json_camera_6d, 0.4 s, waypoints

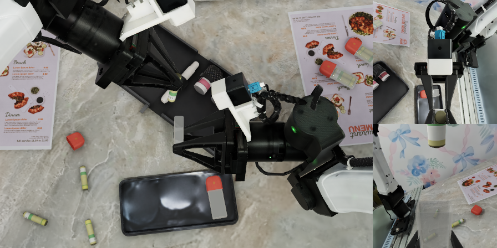R -5 26 709, -100 0 0, 0 -68 73, 25. L -20 -59 633, 78 46 42, -2 69 -72, 9. Camera 850, 0 -36 -93
{"right": {"position": [-0.005, 0.026, 0.709], "rotation": [-0.004, -0.735, -0.678, 0.003, -0.678, 0.735], "gripper": 0.025}, "left": {"position": [-0.020, -0.059, 0.633], "rotation": [0.621, -0.557, -0.552, -0.021, 0.692, -0.722], "gripper": 0.009}}

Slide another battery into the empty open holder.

{"right": {"position": [-0.005, 0.026, 0.709], "rotation": [-0.005, -0.736, -0.677, 0.003, -0.677, 0.736], "gripper": 0.000}, "left": {"position": [-0.013, -0.047, 0.647], "rotation": [0.698, -0.526, -0.487, 0.008, 0.685, -0.729], "gripper": 0.000}}
